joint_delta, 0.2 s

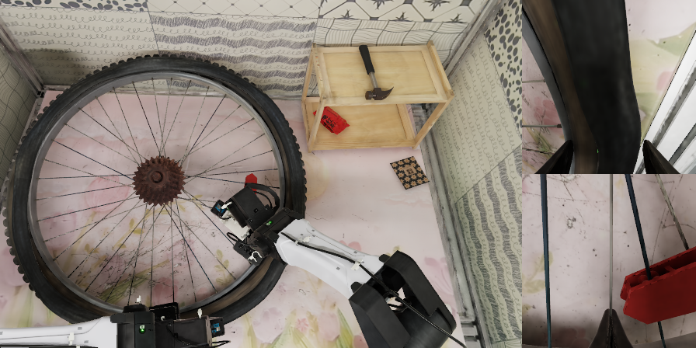R joints 43 99 61 -32 5 -17, 285 -64 51, 30 16 -94, 82 -55 16, 3. L joints -79 80 44 -51 -14 1, 80 98 55, 22 0 -98, -96 -19 -21, 66. Camera 5 -56 881, 48 -3 -88, 2 -100 4

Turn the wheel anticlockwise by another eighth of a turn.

R500500500500500500497 L493489523484494488527
